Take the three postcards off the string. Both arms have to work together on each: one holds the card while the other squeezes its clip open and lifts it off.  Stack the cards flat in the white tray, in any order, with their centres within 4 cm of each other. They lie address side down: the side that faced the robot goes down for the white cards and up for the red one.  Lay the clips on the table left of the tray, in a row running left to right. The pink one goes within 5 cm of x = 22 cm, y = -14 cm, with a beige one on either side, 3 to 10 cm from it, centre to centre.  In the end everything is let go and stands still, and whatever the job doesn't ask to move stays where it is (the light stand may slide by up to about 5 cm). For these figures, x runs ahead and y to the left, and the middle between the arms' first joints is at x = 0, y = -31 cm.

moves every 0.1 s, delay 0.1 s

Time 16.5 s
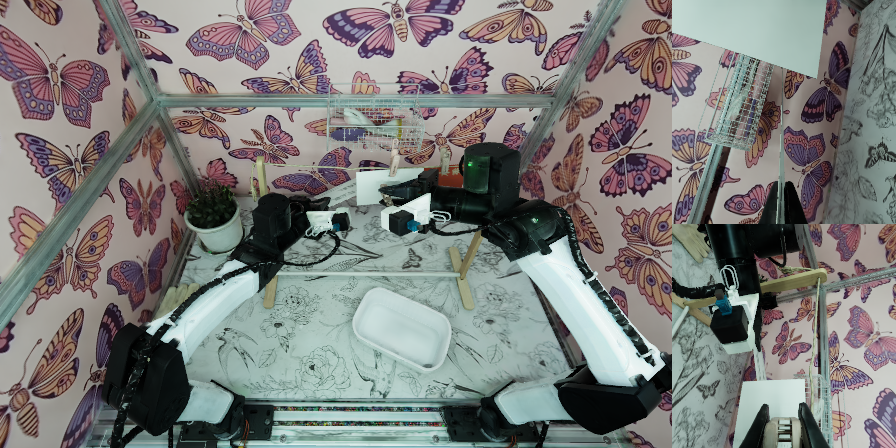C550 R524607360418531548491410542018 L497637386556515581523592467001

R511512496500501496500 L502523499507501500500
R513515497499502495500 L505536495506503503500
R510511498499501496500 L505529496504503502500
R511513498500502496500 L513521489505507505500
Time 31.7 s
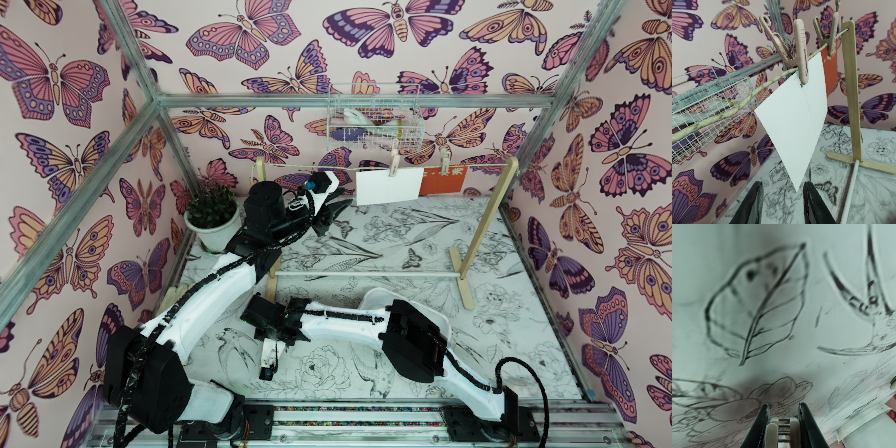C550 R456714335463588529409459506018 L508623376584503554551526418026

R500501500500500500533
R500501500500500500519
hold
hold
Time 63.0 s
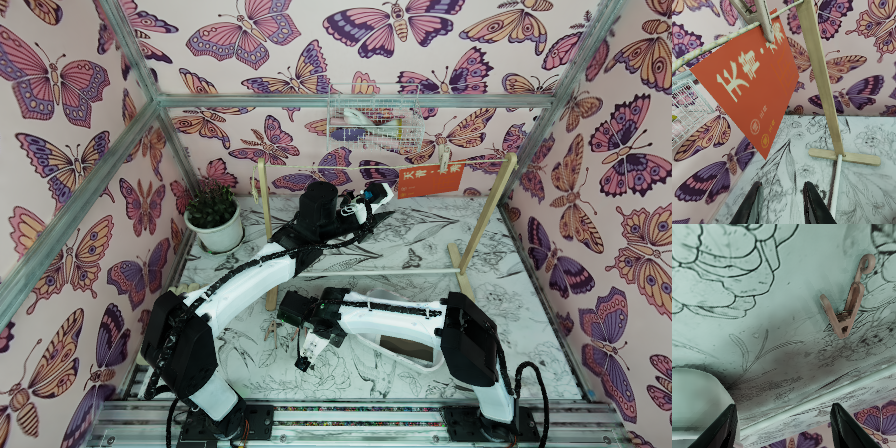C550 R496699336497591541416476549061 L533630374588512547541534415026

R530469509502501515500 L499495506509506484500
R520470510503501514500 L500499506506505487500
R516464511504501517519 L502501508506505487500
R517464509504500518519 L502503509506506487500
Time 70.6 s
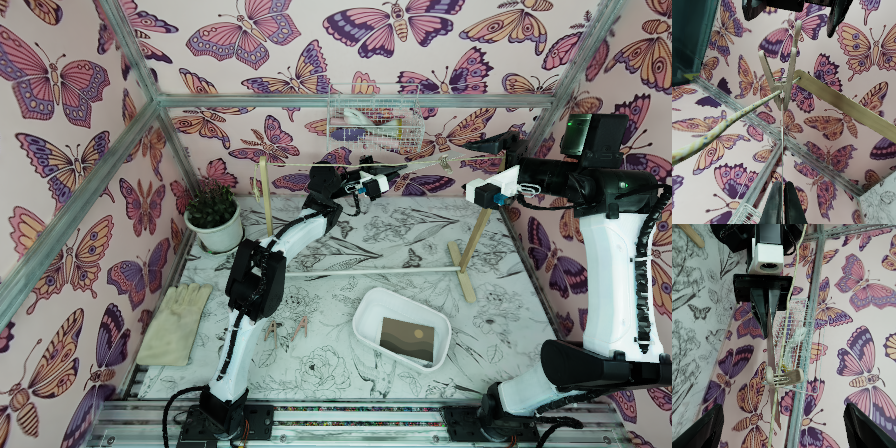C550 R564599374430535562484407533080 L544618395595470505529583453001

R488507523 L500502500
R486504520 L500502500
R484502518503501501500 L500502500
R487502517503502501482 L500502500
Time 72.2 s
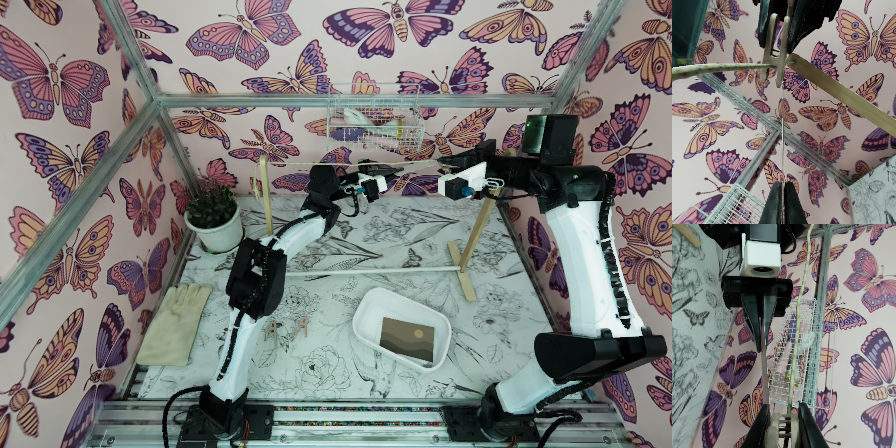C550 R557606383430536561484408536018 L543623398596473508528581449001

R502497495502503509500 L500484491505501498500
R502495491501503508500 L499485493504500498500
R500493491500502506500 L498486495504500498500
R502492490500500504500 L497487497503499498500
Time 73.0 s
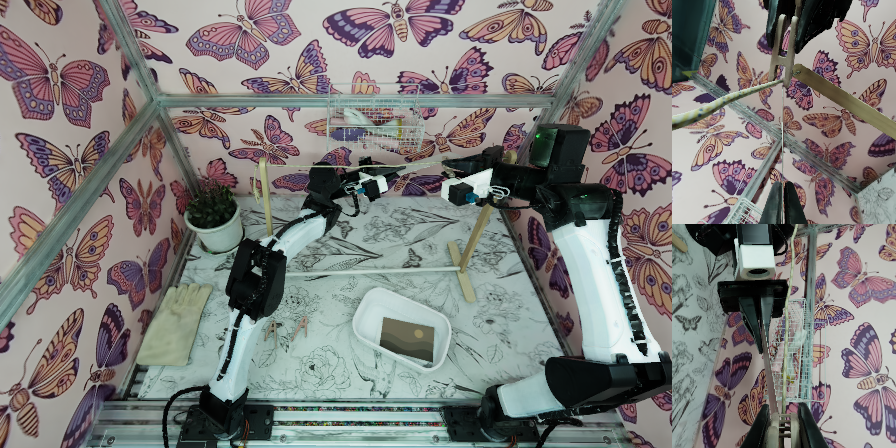C550 R557604378430529565492406534018 L543619396595470506529583453001

R506498491 L500502502
R507498490 L500503503
R507497489 L500503502
R505496488 L500503502
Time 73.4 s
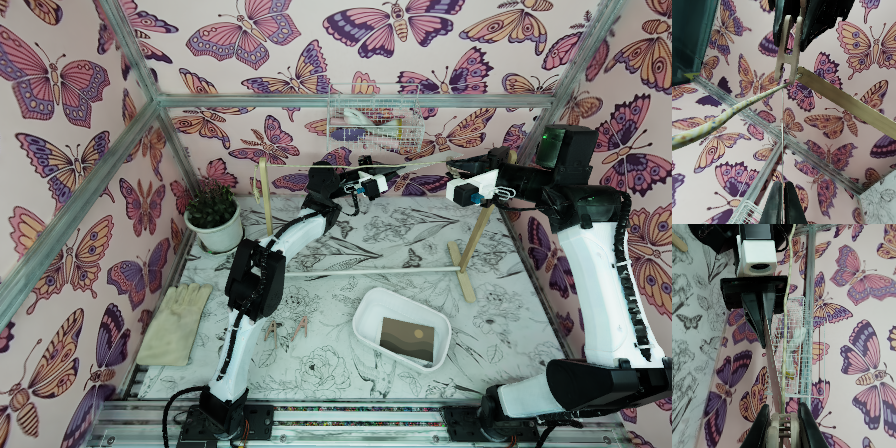C550 R559603377430529565493406534018 L543618395595470506529583453001

R503496489 L500503502
R501496491 L500503502
R500497493 L500503502
R500497494 L500503501
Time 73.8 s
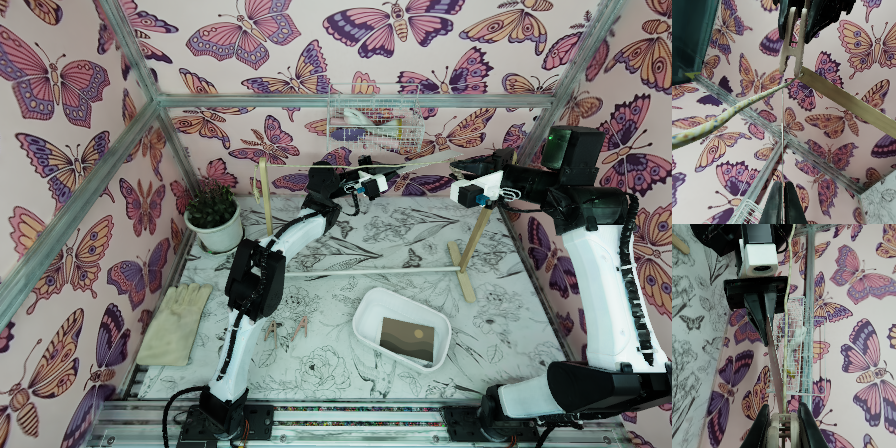C550 R560603376430529565494407535018 L543618396595469506530583453001

R500497494 L501504501
R500497494 L501504501
R500497495 L500502501
R500497496
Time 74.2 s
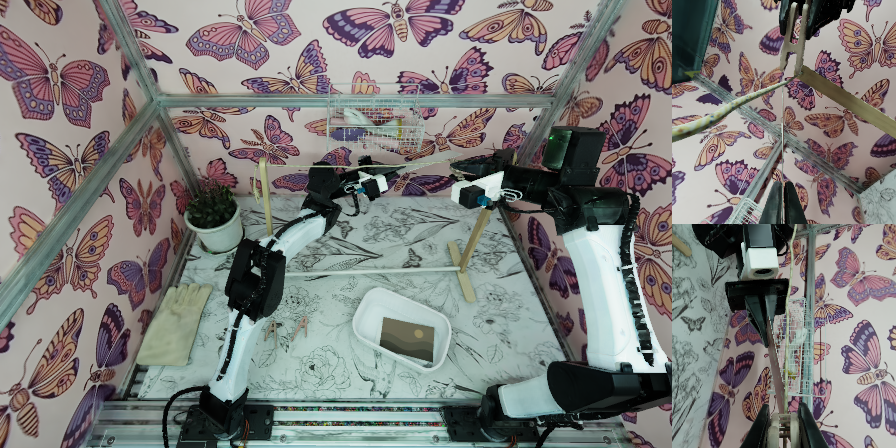C550 R560603375429529564493407535018 L543619396595470507530583453001

R500497497
R500497499
R500497499
R500497500
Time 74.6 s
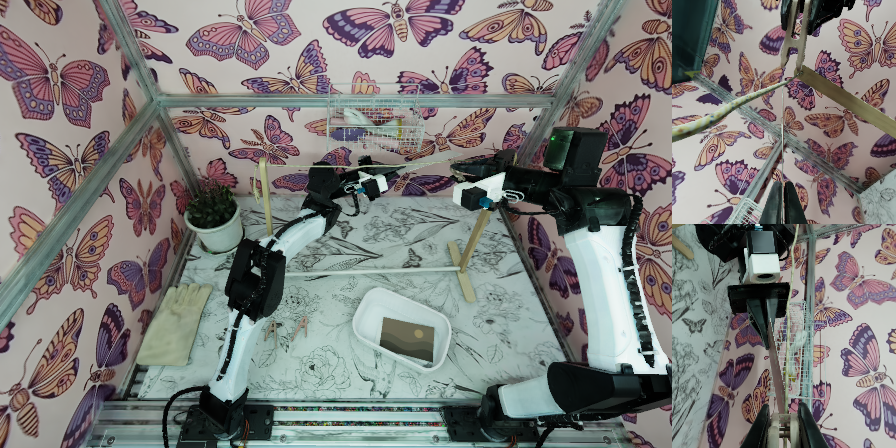C550 R560603374428529563493407535018 L543619396595470507530583453001

hold
hold
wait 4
R509500496 L501515496498500501500
R517500491 L501530491495500502500
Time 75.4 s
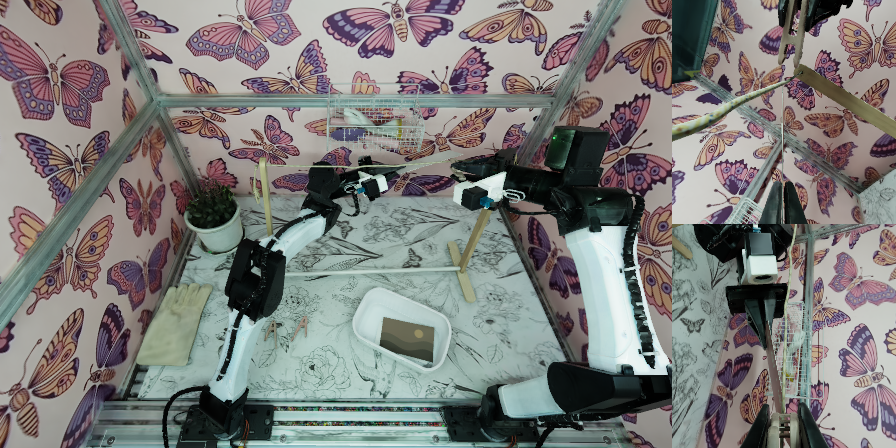C550 R561602374428529564493406534017 L543619396595470507530583452001

R524500485 L500539487494500501500
R516501486 L500521487
R506505485499497499500 L500506482496499499500
R500510486497497499500 L499497478490498500500
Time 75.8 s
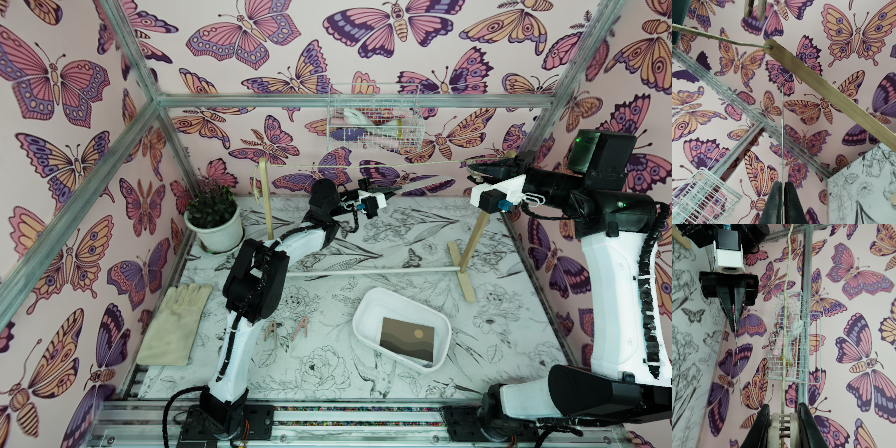C550 R568601371430528566494406533017 L543635394597476510525578443001

R500515487496498498500 L499498474484498501500
R501518488496499498500 L501498475480498502500
R500521489495499498500 L501503480476497503500
R500522491495499498500 L501510483473497504500
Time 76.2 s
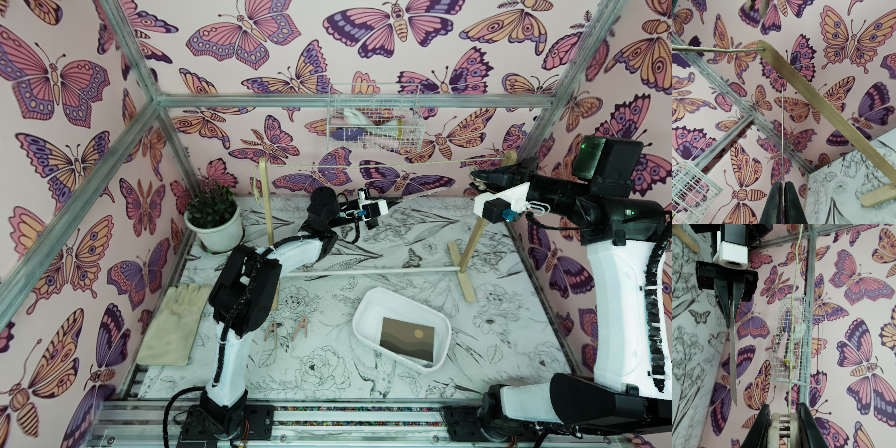C550 R568602367430529565491406533017 L543636386597481515524570433001

R499523493495499497500 L501514484472497505500
R498524494495499497500 L501515484472497505500
R497524495495500496500 L502515483472497506500
R496524495495500496500 L501515482472497505500
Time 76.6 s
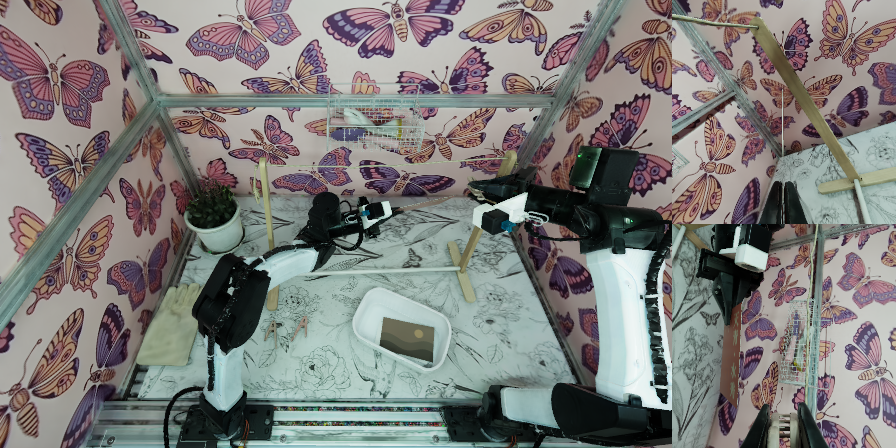C550 R567606364430532564489407535017 L542641380597492522523551417001

R496524496495501496500 L501515481471497505500
R495525497495501496500 L501516481471497505500
R495525497495501495500 L501516481471497506500
R495525498495501495500 L501516480471497506500
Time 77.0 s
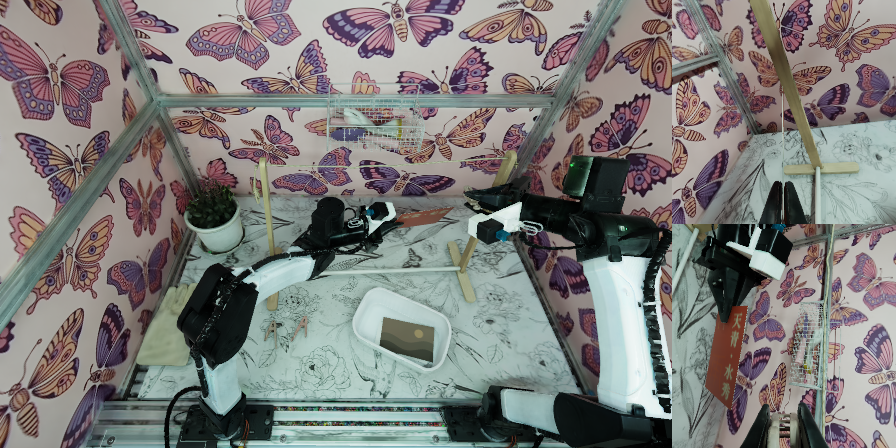C550 R566611361431536563487408537017 L542646374596506526523529407001

R495524498496501495500 L501517480471497506500
R495525498495501495500 L501518479471497505500
R495524498496502495500 L501519478471498505500
R495524499496502495500 L500518478471498505500
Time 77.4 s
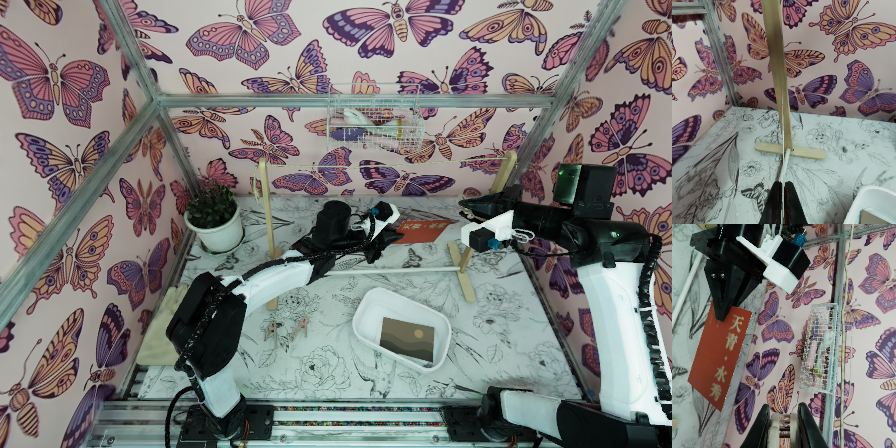C550 R564615360432540561483410540017 L542651368595520526525505403001

R495524499496502495500 L500516478471498505500
R496522500496502495500 L501514477471497505500
R496522500497502495500 L501513476472497505500
R496523499497502496500 L502510476472498504500
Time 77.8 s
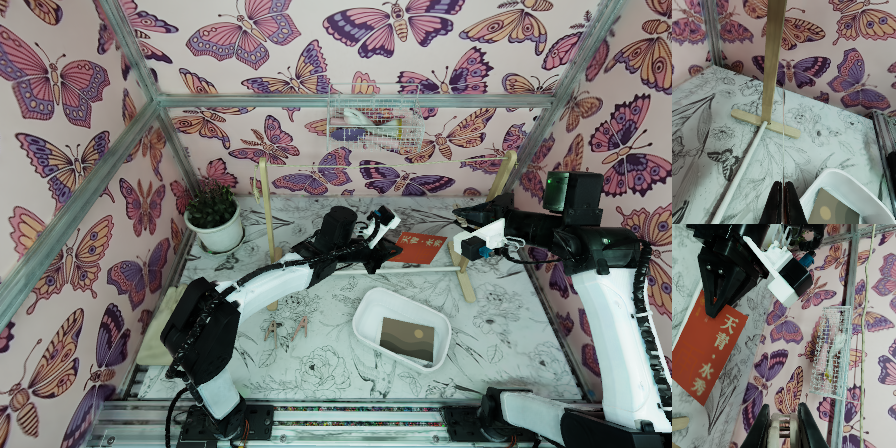C550 R562620358434544560480412542017 L542658362591534522530480407001

R495523499497501496500 L502507478473498503500
R495522499497501496500 L502504479473497503500
R495521500497502495500 L504501478474498502500
R495522499496502495500 L505500477474498502500
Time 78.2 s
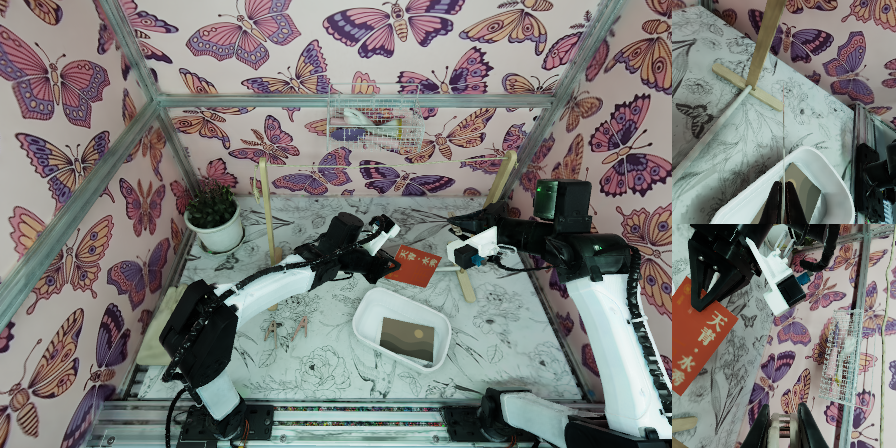C550 R561624356435547559477413544017 L541665355587547514536457417001

R495522499496502495500 L505500477473498502500
R496522499496502496500 L505501476473499502500
R496523499496502496500 L506502476472499502500
R496523499496503496500 L506506475472499502500
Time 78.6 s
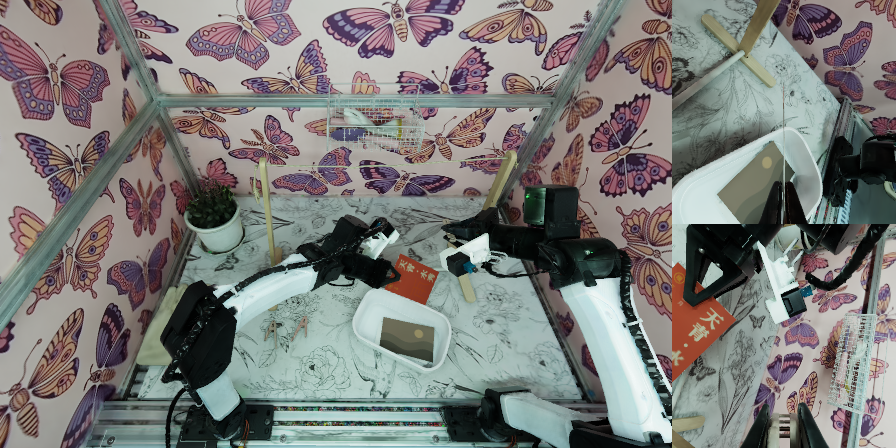C550 R559629355436551558473415546017 L540668349584554506543440432001

R495522499496503496500 L507509475471499502500
R495522499496503496500 L507512475470499503500
R497517501497503497500 L508508482477500501500
R498517501497503497500 L508507484479501501500
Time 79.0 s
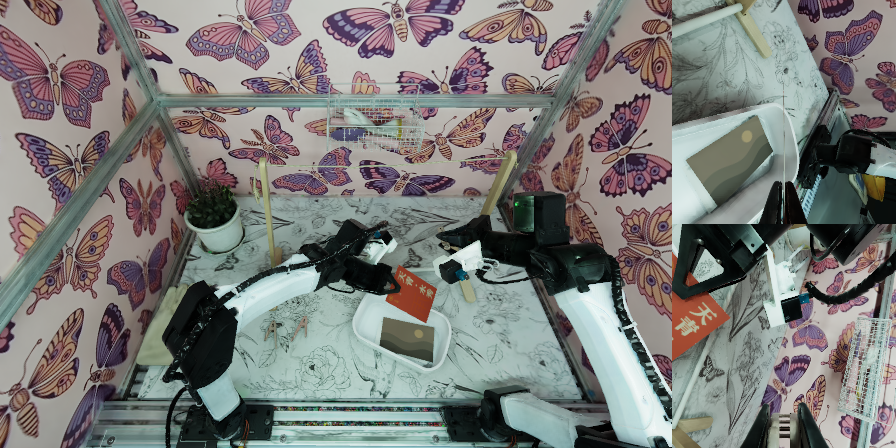C550 R557633353438555557470417548017 L539671342581559495549428451001

R498516501497503497500 L508505485481501501500
R497517500497502498500 L509504485481501500500
R498514501497502498500 L509503488485501500500
R499513501498502498500 L508502489487501499500
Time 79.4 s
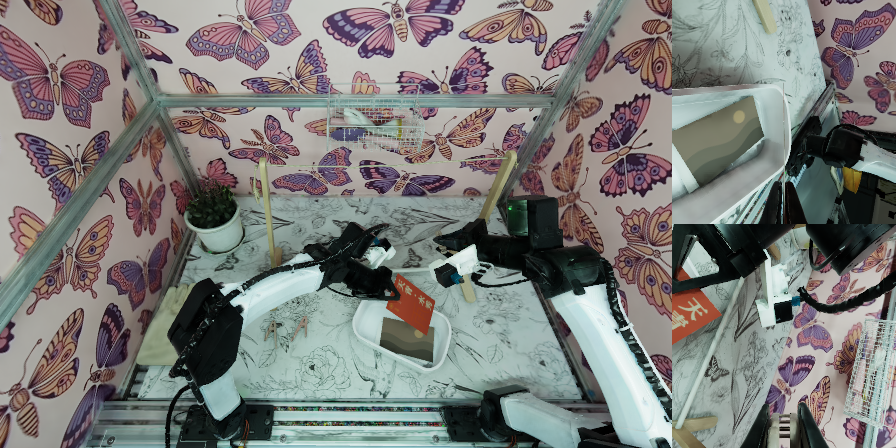C550 R556636353440557556469418549017 L539674339579560487553423465001

R498512501498502498500 L508502490488502499500
R498514500497502498500 L509502490487502499500
R498515500497502498500 L509504489486502499500
R498515500497502498500 L509504489486502500500
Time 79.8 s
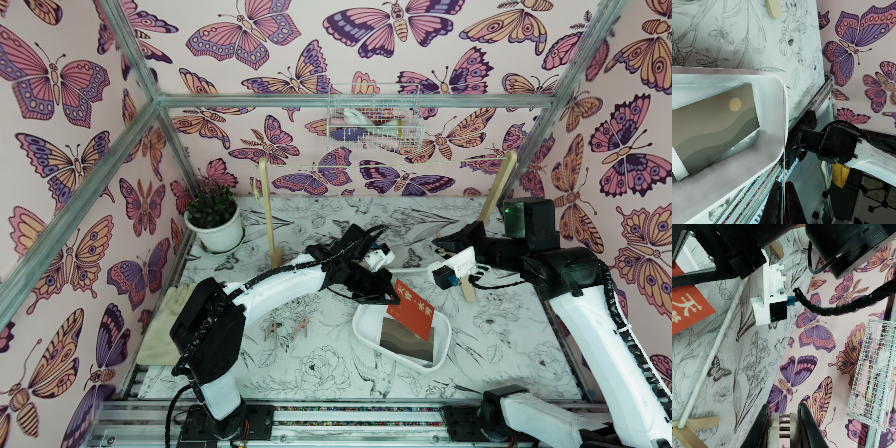C550 R556637353441558556468419549017 L539675336578560482555421473001

R498513500497502499500 L508501490489502499500
R498511501 L508499493492502498500
R499509502 L508497495495502497500
R499509502 L508497497496502497500
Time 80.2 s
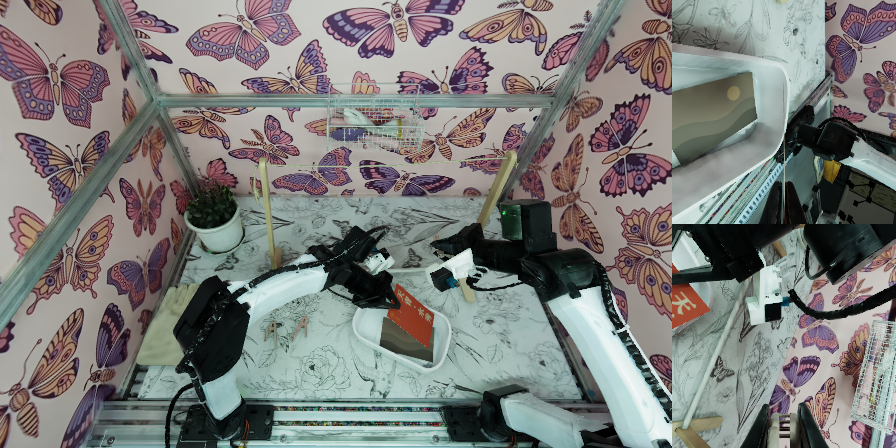C550 R555638352441558556468420550017 L539676334577560478557420480001

R499509502 L508498497497503497500
R499509502 L508497497497503497500
R500508501 L507498498498502497500
R500505501 L506497499
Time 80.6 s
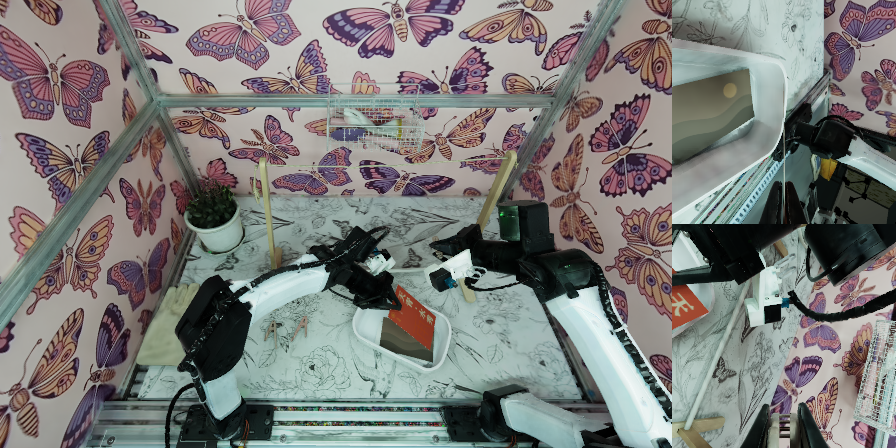C550 R555640352442559556468420551017 L540676334577559476556419481001

R500502501 L504497500
L502498501
L501499502
hold
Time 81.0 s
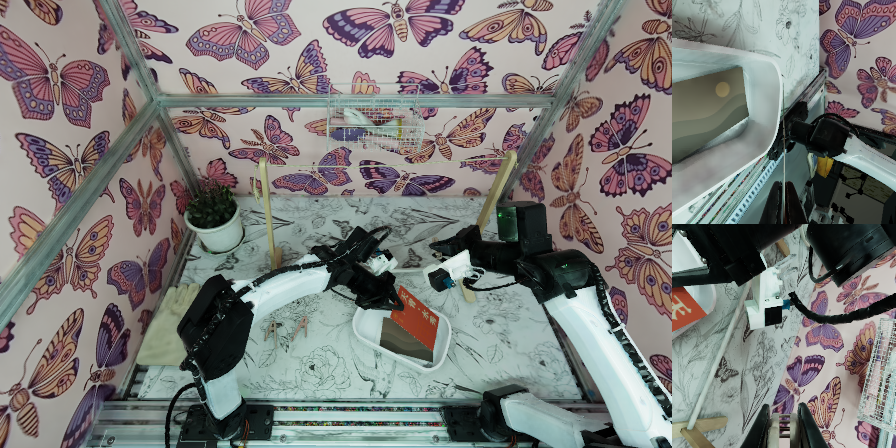C550 R555641353442560556468421552017 L541676333578557474554418482001

hold
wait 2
L503509497502498500500
L506516493505497499500
L504532493504497500500
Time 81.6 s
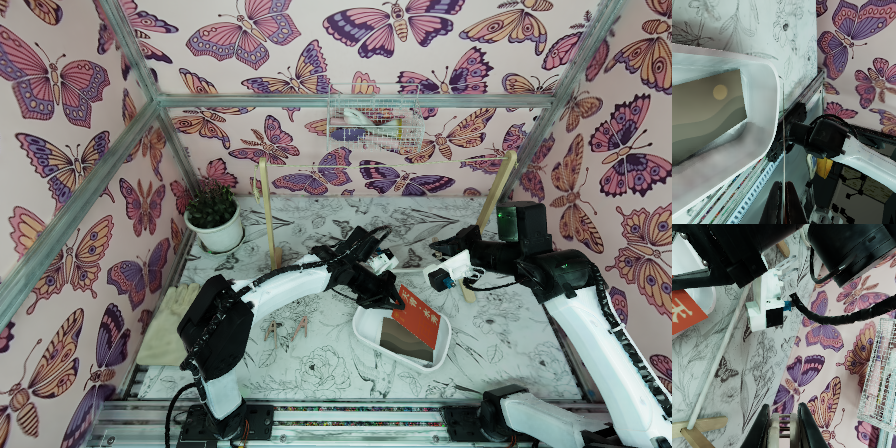C550 R555641353442560556468421552017 L542676333579556475553417481001

L500542495503497501500
L499529503504497500500
L500529505504497500500
L499531505503497500500
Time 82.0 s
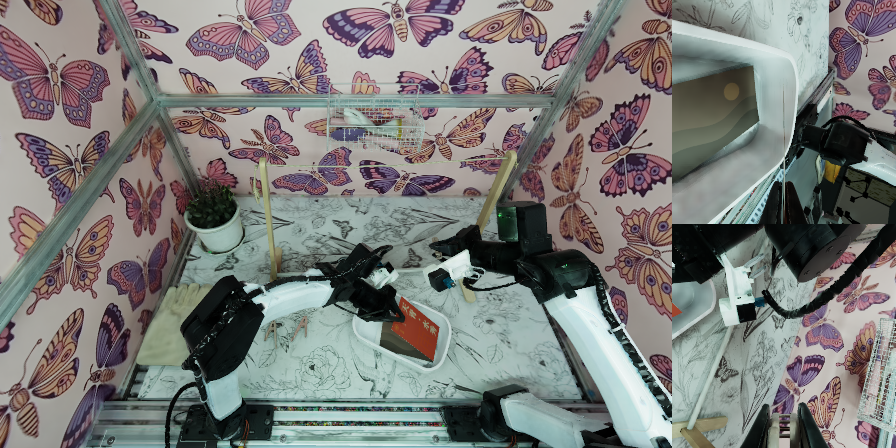C550 R555641353442560556468421552017 L543686330579557476553418480001

L498532503
L497531502
L498522502
L497516502
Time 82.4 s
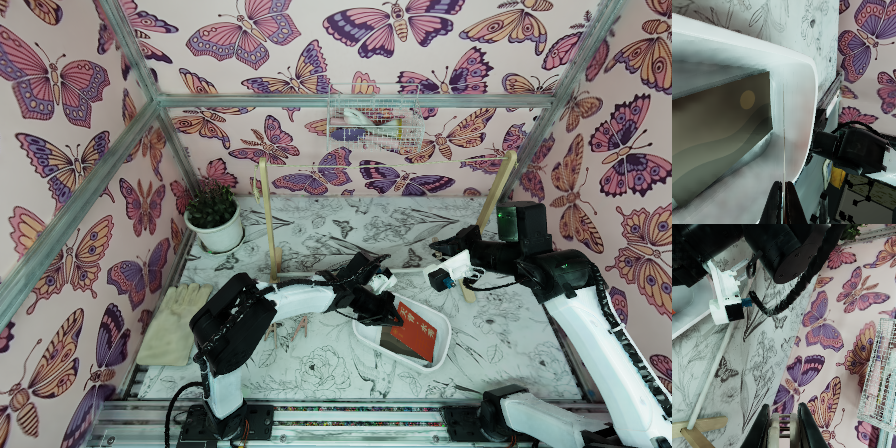C550 R555641353442560556468421552017 L543694331579557477553418480001

L497511501501499501518
L496511500501499502518
L495511499500499502513
L494510499
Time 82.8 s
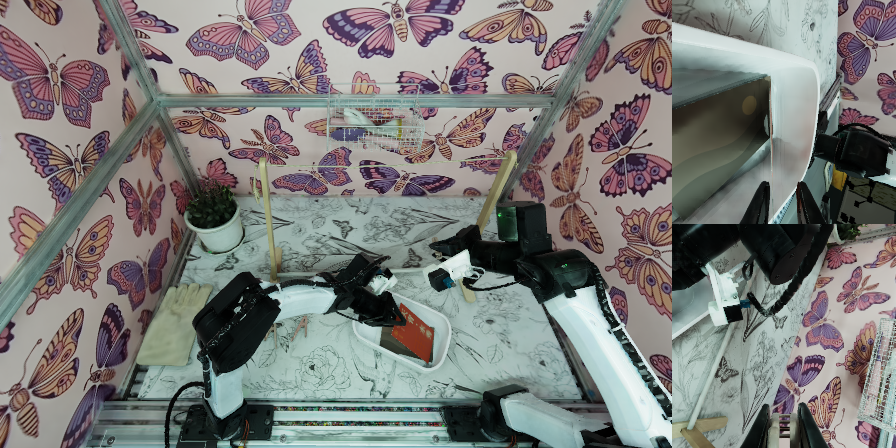C550 R555641353442560556468421552017 L544695331580556478552417479017

L494510499
L494510498500499503500
L488516500501499511500
L483519503502499517500
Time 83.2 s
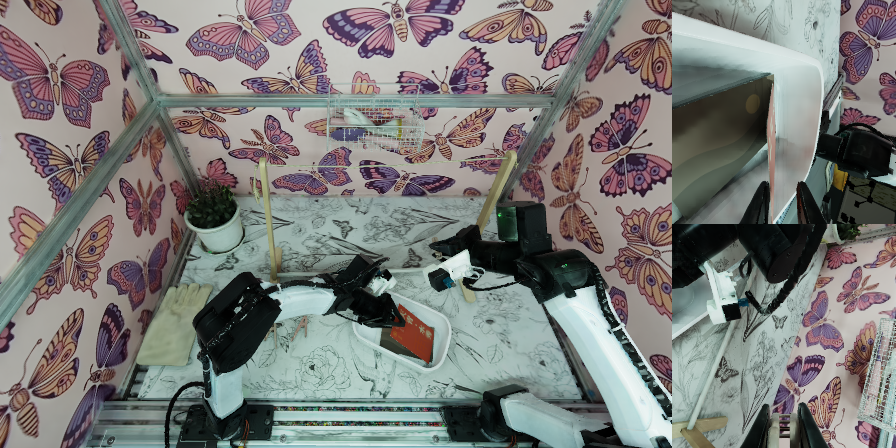C550 R555641353442560556468421552017 L543696331579557478553418479018

L479522506503500523500
L477522507505500526500
L474502506504501520509
L470485504502501514509
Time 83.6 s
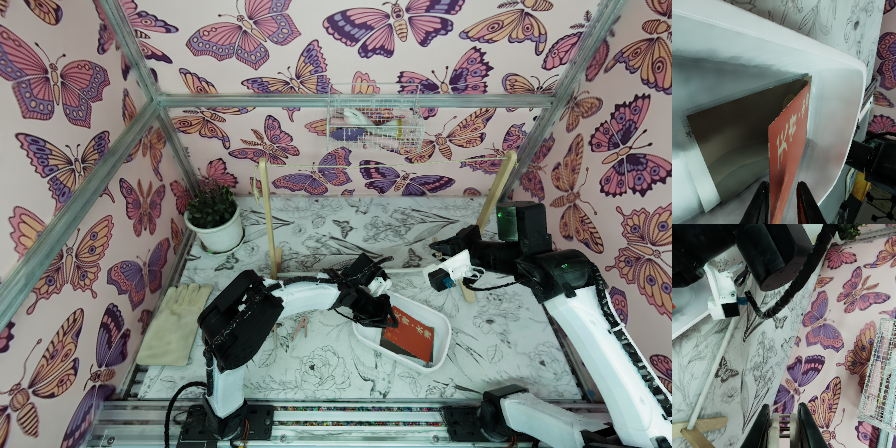C550 R555641353442560556468421552017 L539701333568571481567430478019

L469469502501501508505
L476466502502501504500
L478456503504501501500
L480453501504501500500
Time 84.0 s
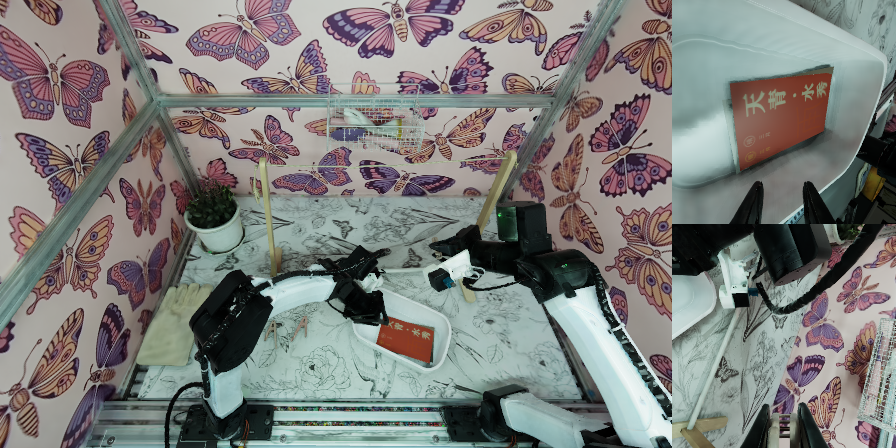C550 R555641353442560556468421552017 L532697334561577481574436478026

L476449501504500500500
L481458501503500500500
L476460501506499500524
L470463501508498501524
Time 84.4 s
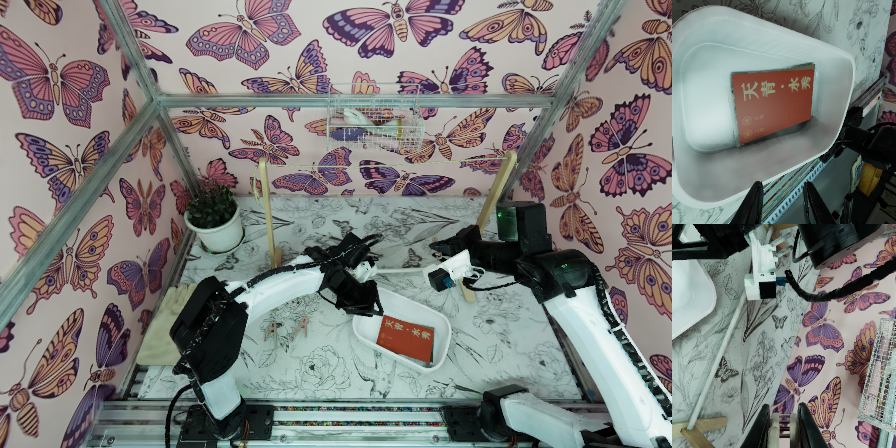C550 R555641353442560556468421552017 L527686335562577483573436476031

L463460502511496501513
L470468502509497501500
R491512496500499495500 L467474501511496502500
R483524493499497491500 L464481501511496503500
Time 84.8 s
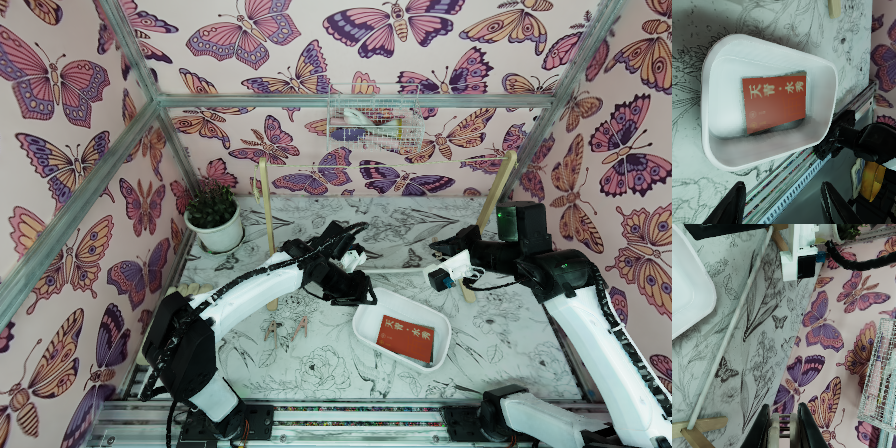C550 R555641352442560556468421552017 L520675337563577493573437473049

R478535492498497487500 L457478503514494504500
R489530498498501489500 L466479503512495502500
R491530501499503488500 L467478503513496502500
R489531501499504488500 L464481503513495503500
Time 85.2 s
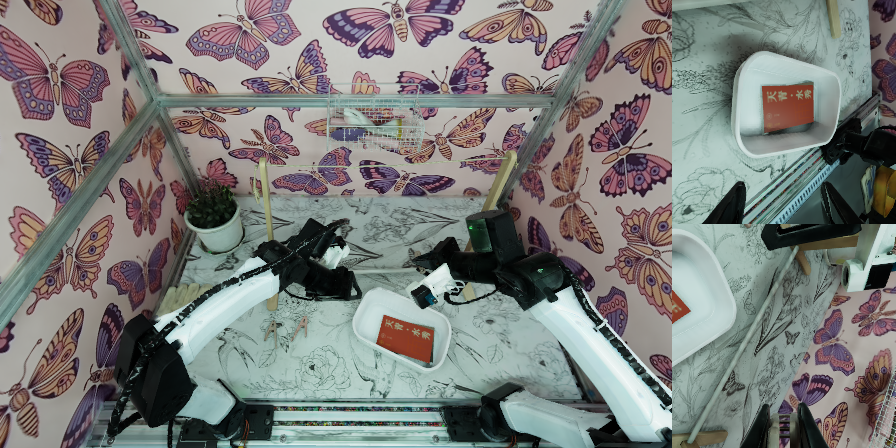C550 R546649348444567549455426550017 L510669339563577506575441471049

R483538498499503486500 L458479504514494503500
R489530501499504489500 L467482502512495502500
R491529503500505489500 L467480502513496502500
R489529502500504489500 L466482502513496503500
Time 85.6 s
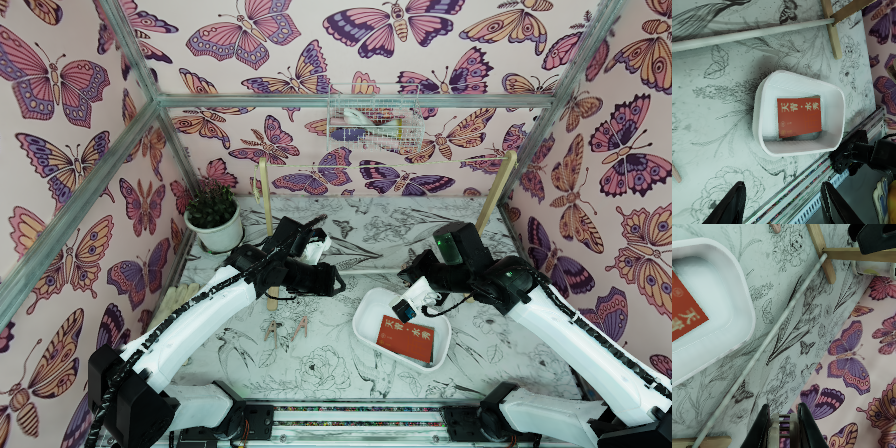C550 R540658345451575545445434550017 L501664341562576519577445468049

R483536499499503486500 L459479504514494503500
R489530500499503489500 L468482502512496503500
R490530501500504489500 L469481501512496503500
R489530500501504489500 L467482501513496503500
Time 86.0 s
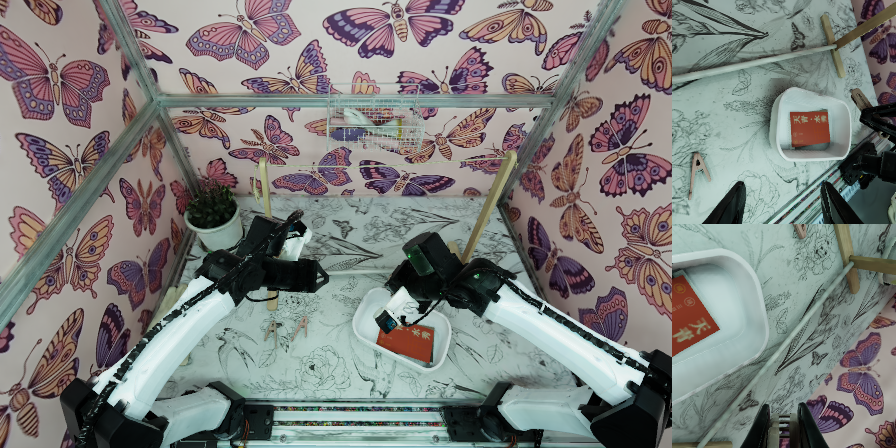C550 R533667343459581541436442550017 L491658343560573533579449467049

R483536497500502486500 L460479503515494503500
R489530498499502489500 L469482500512496502500
R490529500500503489500 L470481500513497502500
R486527500501503488500 L469482501513497503500
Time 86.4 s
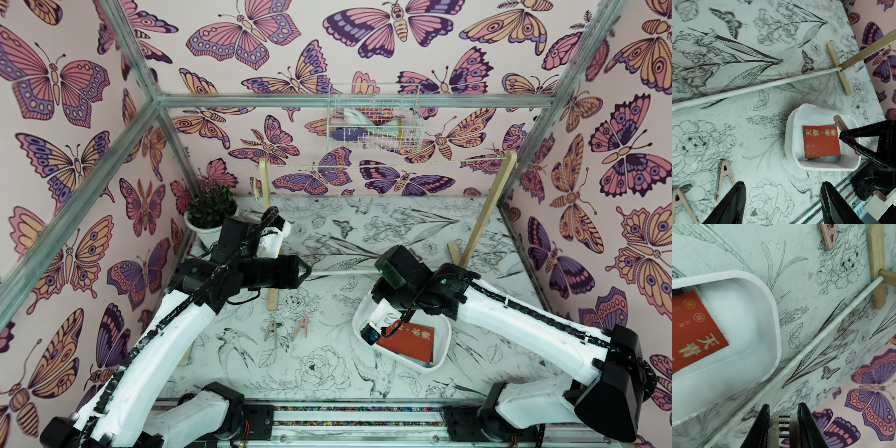C550 R527677341468587538428452549017 L481652345557568546582454466049

R479532498500502486500 L463478502515495502500
R484522500500502490500 L475481498512498502500
R484515503501502489500 L476480498512499501500
R480512504501502488500 L473478500513499501500
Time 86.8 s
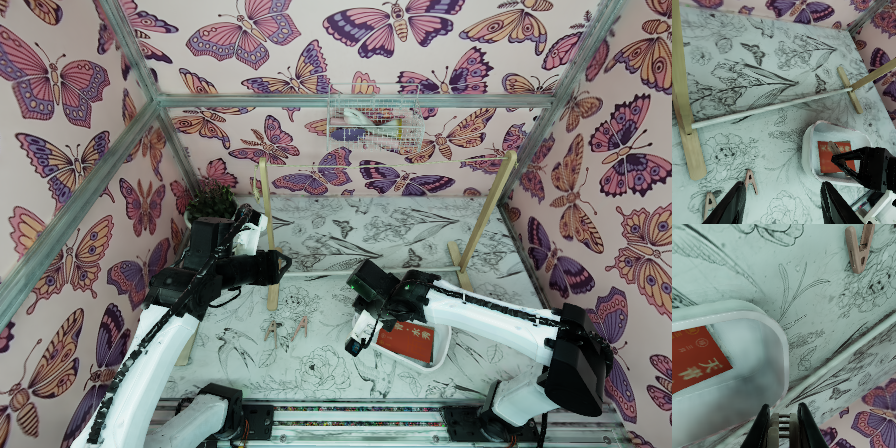C550 R520687338478591535421463548017 L471647348552563558585459467049

R473516503501500485500 L465474502516497501500
R472523497499499483500 L465469501519497501500
R477523496498500480500 L468466500520498502500
R479520498498500480500 L470465501521499502500
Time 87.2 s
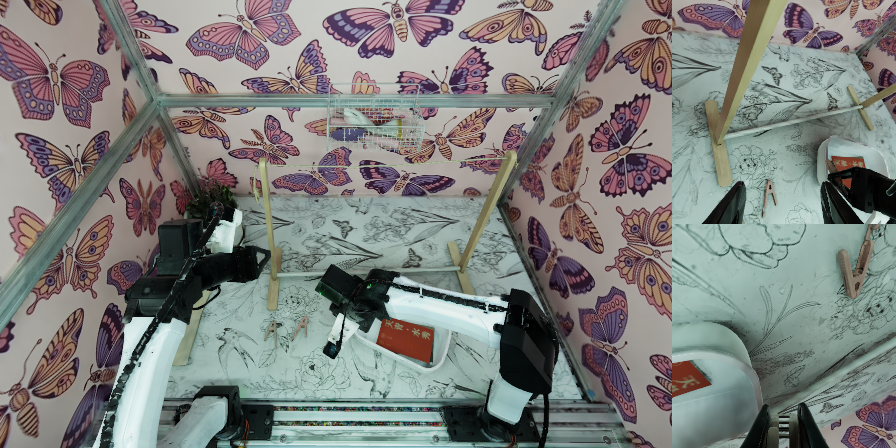C550 R508692339487594533415473545017 L458642350546556569588463471049

R480522499499500481500 L483473500516501502500
R485527497498500480500 L496479498512504502500
R487531496498500479500 L505484496508505501500
R492536497499500483500 L505487496507504501500
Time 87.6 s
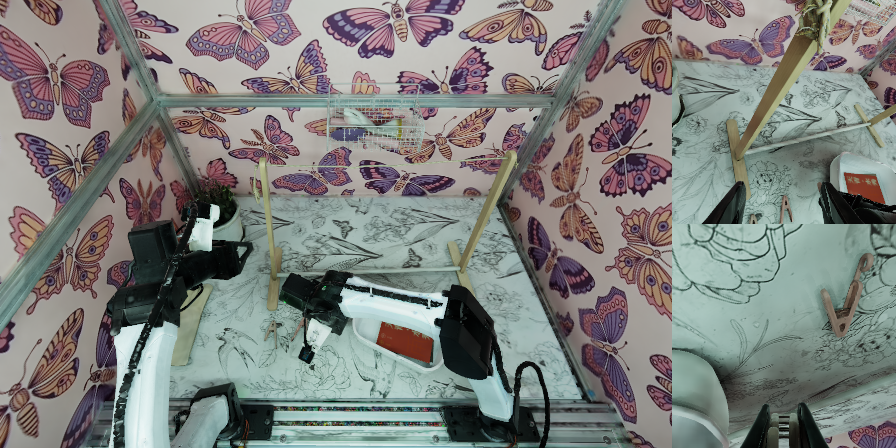C550 R495699338499595530411485543017 L451637352543548576589466471049

R498540497499501486500 L504488496506503501500
R503543498500501488500 L504488496506503501500
R504529502501502491500 L503490497505502501500
R505516503502501494533 L502493498503502501500
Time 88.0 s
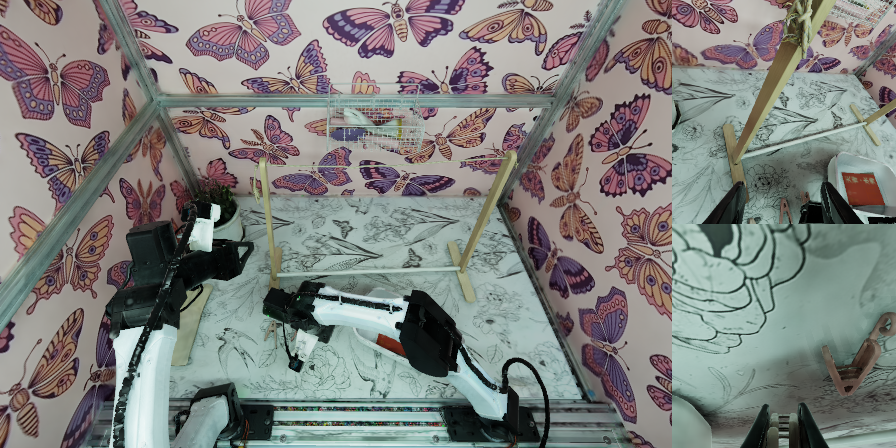C550 R490712337509596527409497542017 L452635351545546577589468467049

R505504503502501497533 L501496500
R505499504503501498519 L500498500
R506499504502501497500 L500498500
R506499503502501497500 L499498500
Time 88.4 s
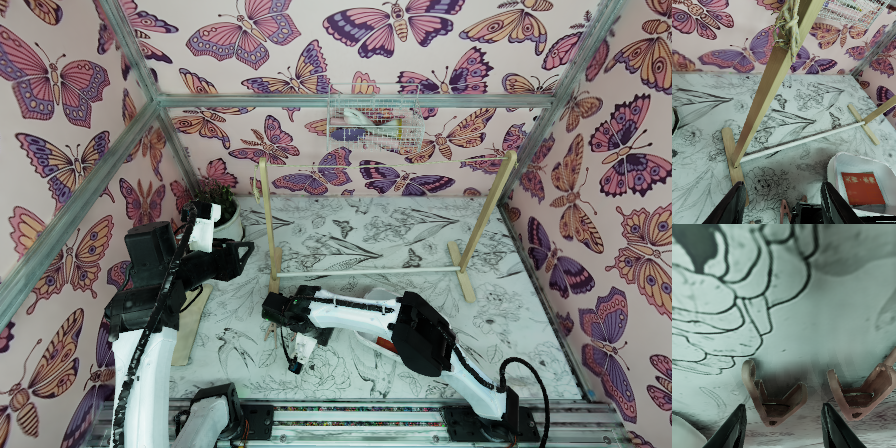C550 R490714337511596527409498542049 L453634351546544577588469465049

R506499502502501497500
R508485502501502499500
R510470503501502501500
R509463503
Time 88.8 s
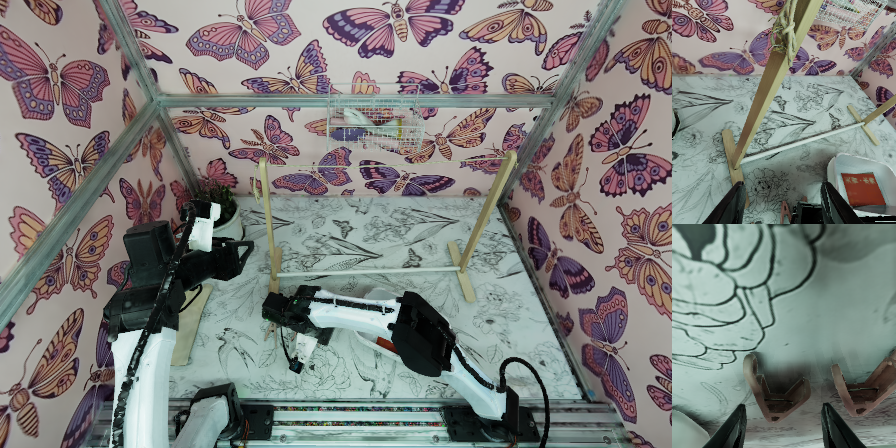C550 R491714337513595529410499543049 L453634351546544577588469464050

R509452507502502508500
R508449509503503511500
R511454510503503512500
R509467509502503510500
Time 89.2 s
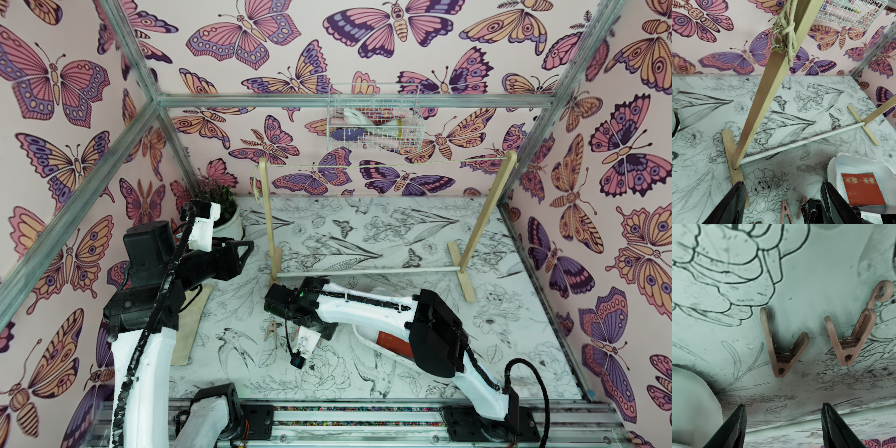C550 R493702338507595531411493544049 L453634351546544577588469465050

R507479508501502509500
R505485507500502508500
R504486507500502508500
R503483507500502509500
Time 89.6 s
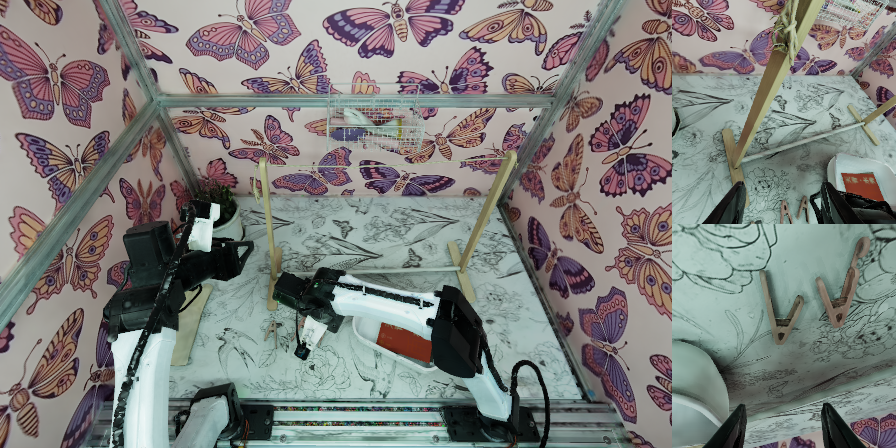C550 R496696340503594534412486546049 L453634350546544577588469465050

R501483505500501509500
R501484504500500508500
R501486503500500508500
R501487504500501508500
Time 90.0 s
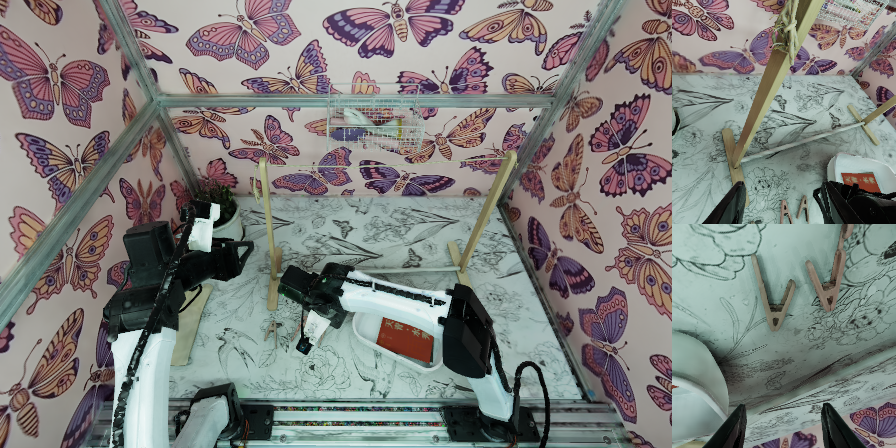C550 R497692342498594535414481547049 L453634350546544577588469465050

R501489503499500507500
R499491503499500506500
R499493501499500505500
R500495501499500504500
